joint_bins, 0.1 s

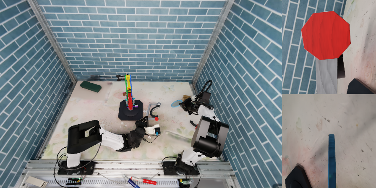R joints -24 89 56 -23 -39 35, 379 -355 135, 65 41 -64, -43 -50 -75, 5. L joints -73 113 51 51 -50 64, 261 -106 139, 91 -38 -14, -23 -21 -95, 12. Camera -151 -63 861, 65 -1 -76, 0 -100 1

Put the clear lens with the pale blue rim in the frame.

128 128 128 128 127 128 0 128 128 128 128 128 128 0
